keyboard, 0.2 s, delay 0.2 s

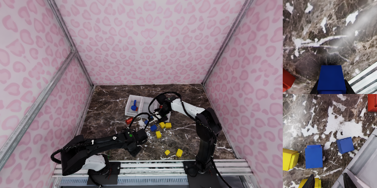R 96 816 410, -42 90 -12, -49 -11 86, 43. L -62 848 210, 6 100 0, 71 -4 -71, 31. Camera 889, -1 77 64, 100 1 0

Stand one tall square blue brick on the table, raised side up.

R> f1 l1 x1 L> x31
